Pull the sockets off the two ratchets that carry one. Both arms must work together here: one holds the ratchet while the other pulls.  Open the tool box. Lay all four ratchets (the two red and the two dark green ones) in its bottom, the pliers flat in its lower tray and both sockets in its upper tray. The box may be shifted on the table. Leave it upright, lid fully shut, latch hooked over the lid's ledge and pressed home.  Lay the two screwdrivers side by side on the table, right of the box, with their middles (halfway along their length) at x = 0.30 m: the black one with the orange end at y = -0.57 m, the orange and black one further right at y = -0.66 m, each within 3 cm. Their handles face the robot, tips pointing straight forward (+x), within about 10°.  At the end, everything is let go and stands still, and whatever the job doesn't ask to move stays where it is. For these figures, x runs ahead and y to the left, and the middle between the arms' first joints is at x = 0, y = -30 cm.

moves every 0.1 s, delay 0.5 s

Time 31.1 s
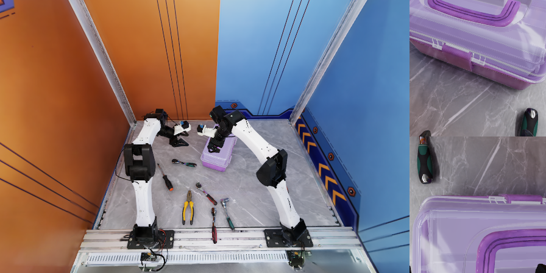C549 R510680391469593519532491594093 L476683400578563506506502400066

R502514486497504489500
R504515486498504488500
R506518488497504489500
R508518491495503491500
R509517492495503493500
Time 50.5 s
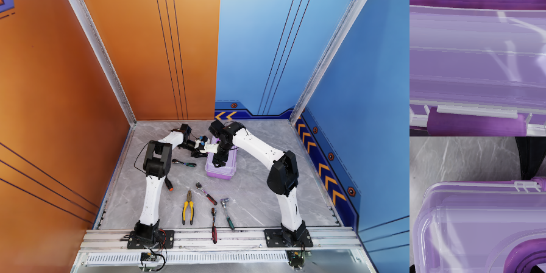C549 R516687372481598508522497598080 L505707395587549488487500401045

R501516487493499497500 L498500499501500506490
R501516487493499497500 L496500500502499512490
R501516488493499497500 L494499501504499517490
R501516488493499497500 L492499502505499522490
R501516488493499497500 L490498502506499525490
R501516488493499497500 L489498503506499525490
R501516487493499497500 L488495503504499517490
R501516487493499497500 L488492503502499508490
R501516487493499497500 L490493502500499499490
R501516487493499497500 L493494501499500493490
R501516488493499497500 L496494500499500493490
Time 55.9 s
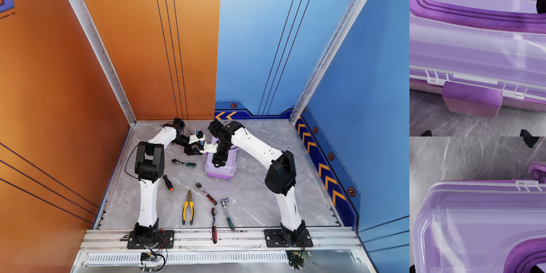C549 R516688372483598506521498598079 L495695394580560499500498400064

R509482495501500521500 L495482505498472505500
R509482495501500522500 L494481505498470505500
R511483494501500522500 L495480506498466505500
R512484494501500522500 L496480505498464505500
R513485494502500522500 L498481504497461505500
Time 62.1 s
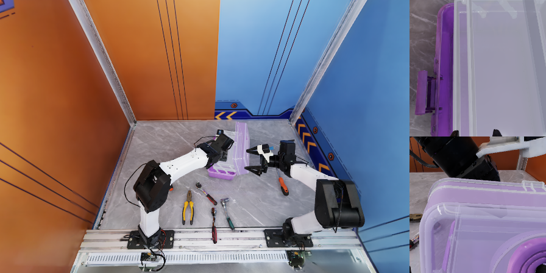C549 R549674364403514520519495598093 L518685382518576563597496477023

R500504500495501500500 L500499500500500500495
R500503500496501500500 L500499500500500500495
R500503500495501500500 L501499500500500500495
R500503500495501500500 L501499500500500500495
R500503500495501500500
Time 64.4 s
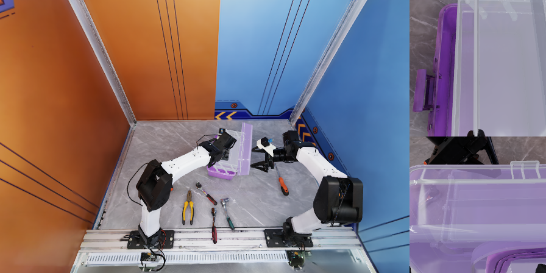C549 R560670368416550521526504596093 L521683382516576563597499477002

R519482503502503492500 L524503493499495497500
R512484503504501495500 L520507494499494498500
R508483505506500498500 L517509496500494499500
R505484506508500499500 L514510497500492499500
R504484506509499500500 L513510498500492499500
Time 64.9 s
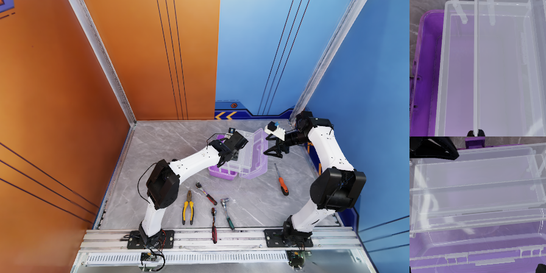C549 R574661375434571523536504593093 L533680379519576562597497474002

R504483507510499500500 L512510500500491499500
R504483507510499501500 L511510501501490499500
R503484506509499501500 L507508502501490499500
R500487505508499501500 L503506503501490498500
R498489503506499501500 L498502504501491498500
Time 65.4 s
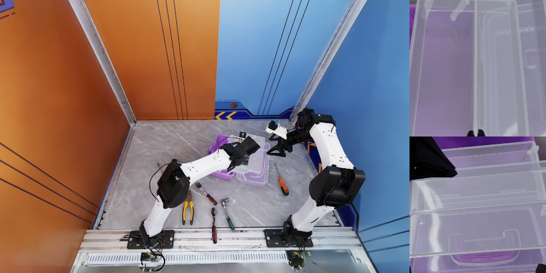C549 R576661374437575520537507593093 L545684375522577560595497470002

R497491502505499502500 L497502504501492498500
R497492500503500502500 L496502504502492498500
R498494499 L496502505502492498500
R499497500 L496502505501492498500
L495502505501492498500
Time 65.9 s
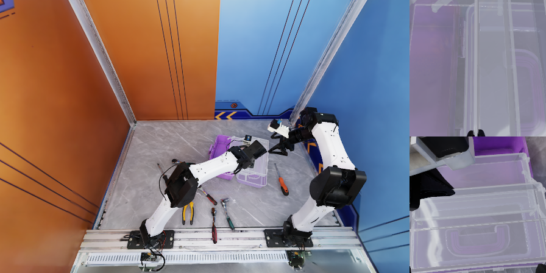C549 R578659376438575524537501593093 L550687374521577560596497471002

L496502505501492498500
L497502503501494499500
L498502503501495499500
L498502502500497499500
L499502502
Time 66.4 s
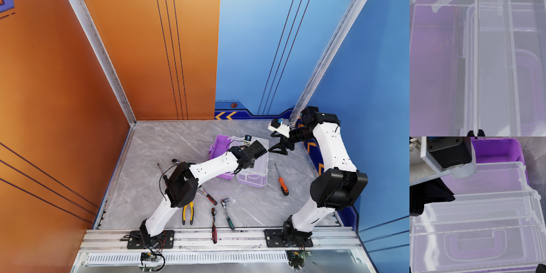C549 R577657376436573526536499593093 L550687374520577561596497473002

L499502501
hold
hold
hold
hold
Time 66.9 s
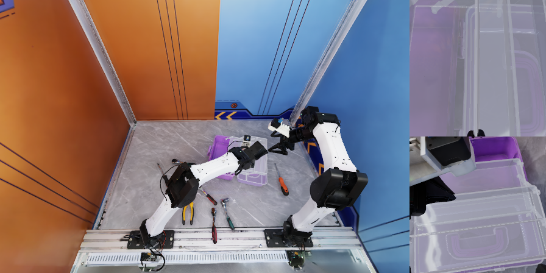C549 R577657376436573526536499593093 L549687375518576563597496477002

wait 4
L500501500500500500528
L500501500500500500528
L500501499500501501518
L503499496
L504498495500503501500
L503498496
L502493497499500500500
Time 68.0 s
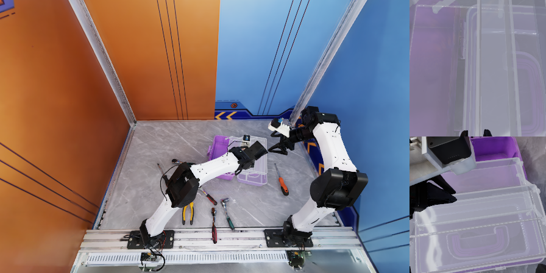C549 R577657376436573526537499593093 L548688376517576563598495480028

L501488498498497500500
L501478498497493498500
L501470498496490496500
L493468496495486495500
L486471495494483495500
L474482496492481497500
L466490499491480498500
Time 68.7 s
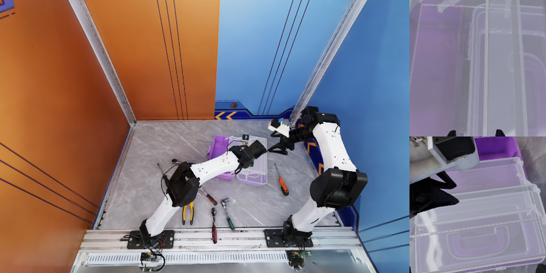C549 R577657376436573525537500593093 L549687377515577562598495482029

L453497501489478498500
L443499507488475497500
L442497508487475497500
L445489504488477496500
L451482499489479495500
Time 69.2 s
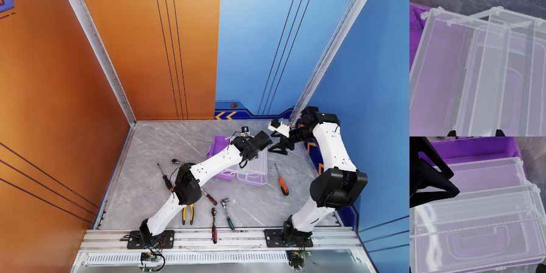C549 R577657376436573525537500593093 L548675376513578561599485499029

L454482497490480494500
L444486497488475493500
L432491498487470492500
L418496497485464490500
L412501495484460489500
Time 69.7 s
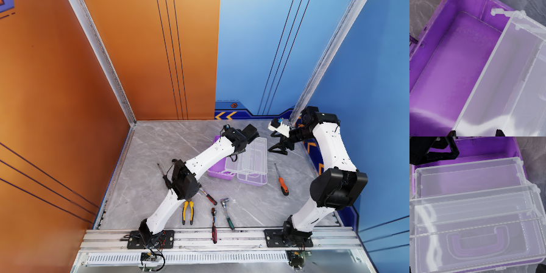C549 R577657376436573525537500593093 L529678382496587550594487530029

L414505493485458488500
L419510492485458487500
L431511490486462488500
L441509492488466488500
L459502492492475490500
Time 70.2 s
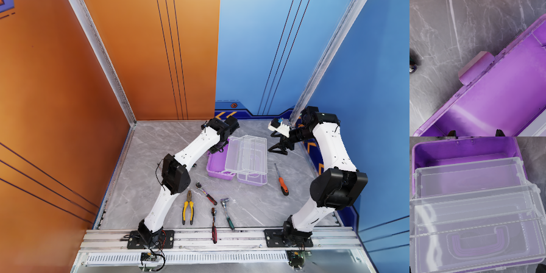C549 R577657376436573525537500593093 L502681385486594531574489566029

L472497490494482492500
L488491489497489494500
L498487489499494496500
L502486488499497497500
L501486488499498498500
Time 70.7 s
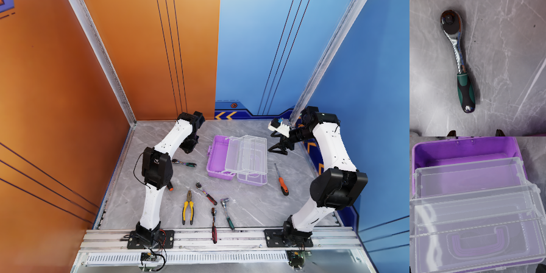C549 R577657376436573525537500593093 L472690386486599506533498594029

L500486488
L500486489
L499488489
L499493491
L500498494
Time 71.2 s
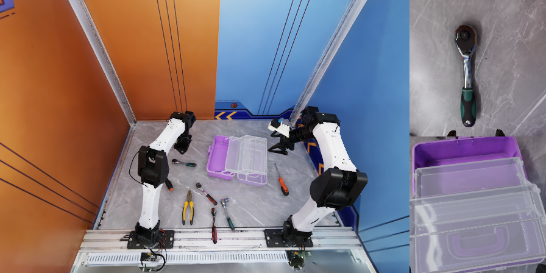C549 R577657376436573525537500593093 L469691387490599504524499597029

L500502497
L500503499
L500502500
L500502501
L500502501
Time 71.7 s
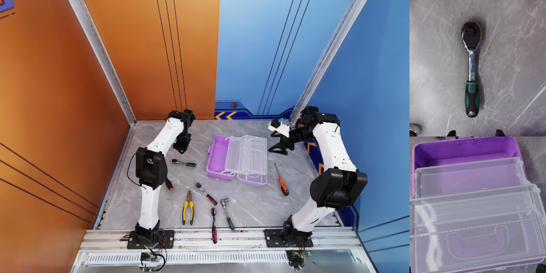C549 R577657376436573525537500593093 L469687384491600504523498597029

L500502501
L500502501
L500502501
L500502501
L500502501
L500502501
L500502501
L500502501
L500502501
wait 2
L498517501
L496531502
L493547502500501500500
L493548507504502499500
L496541512506502498500
L497532516508501497500
L500523518509501497500
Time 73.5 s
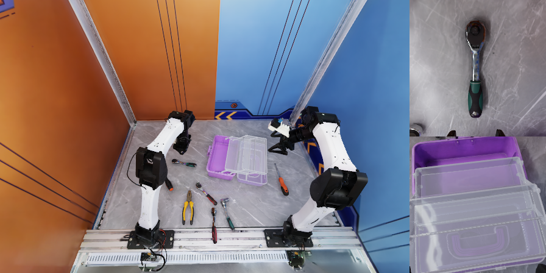C549 R577657376436573525537500593093 L468692383490599500523502597029

L500523514507501498500
L500520511505501498500
L500519509504501498500
L499514507
L499510505
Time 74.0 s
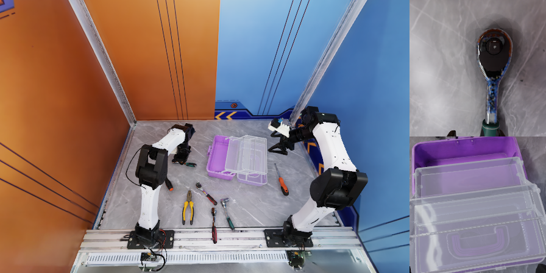C549 R577657376436573525537500593093 L466710381490599499524503597029

L499505504
L498504503
L498504502
L497504501
L497503500
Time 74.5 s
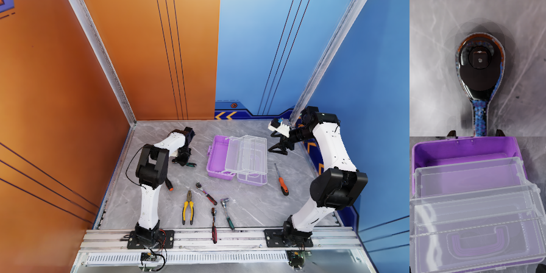C549 R577657376436573525537500593093 L467716383491600503525499597029

L498502500
hold
hold
hold
hold
